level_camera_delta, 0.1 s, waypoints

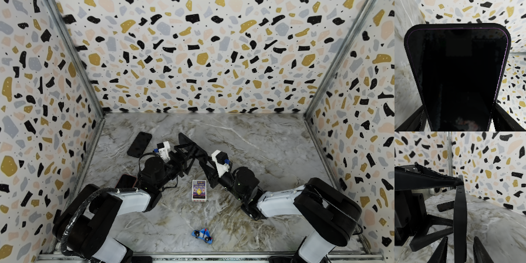R 40 700 455, -71 1 71, 71 0 71, 31. L -8 682 486, 70 1 72, -1 -100 2, 74. Camera 889, 1 76 65, 100 -1 0

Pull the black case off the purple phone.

R491500510500500500499 L500500500500500501490
